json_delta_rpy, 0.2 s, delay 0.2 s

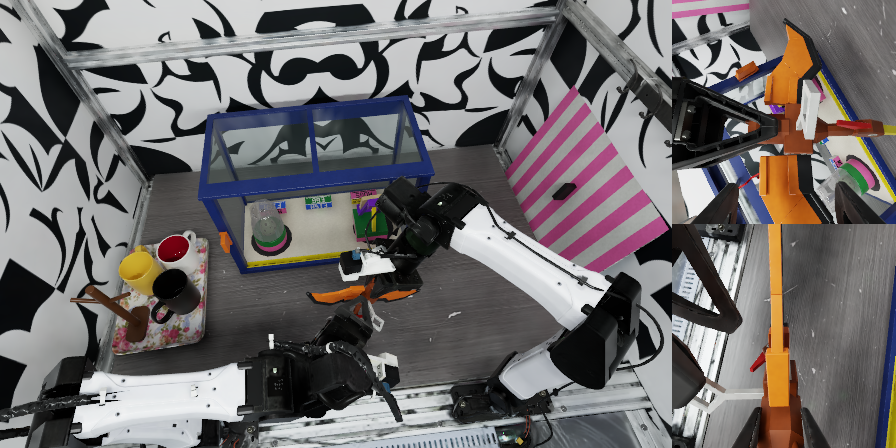R 194 -55 225, -16 51 -85, 98 21 -6, 26. L 145 -9 239, 79 -44 -43, -19 48 -85, 60. Camera -93 30 889, 56 -4 -83, -10 -99 -3

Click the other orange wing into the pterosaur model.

{"right": {"position": {"x": -0.8, "y": -0.4, "z": 0.8}, "rotation": {"roll": 0.0, "pitch": -0.3, "yaw": 0.2}, "grip": 0.00}, "left": {"position": {"x": -0.1, "y": -0.3, "z": 0.1}, "grip": 0.64}}
